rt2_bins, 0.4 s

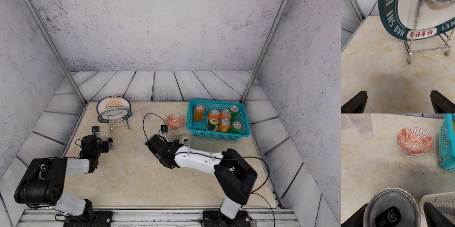R 322 -38 124, 75 1 -66, 6 -100 5, 73. L 384 329 70, 86 12 -50, 11 -99 -6, 88. Camera -140 -64 884, 66 0 -75, 0 -100 -1

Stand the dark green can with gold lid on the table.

0 110 120 163 126 131 121 40 128 128 128 128 128 128 0
